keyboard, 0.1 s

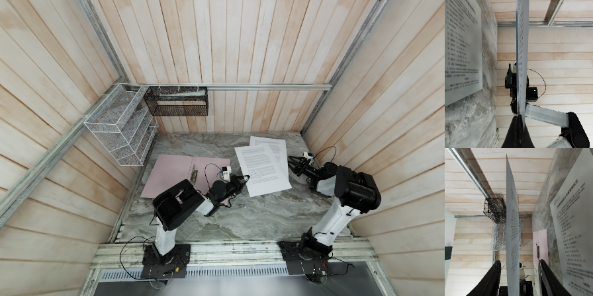R 374 671 465, -76 0 65, -1 100 -1, 42. L 127 667 354, 83 -1 55, -1 -100 0, 1. Camera 802, 0 77 63, 100 0 0

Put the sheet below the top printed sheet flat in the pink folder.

R> a4 r1 x19 L> x1
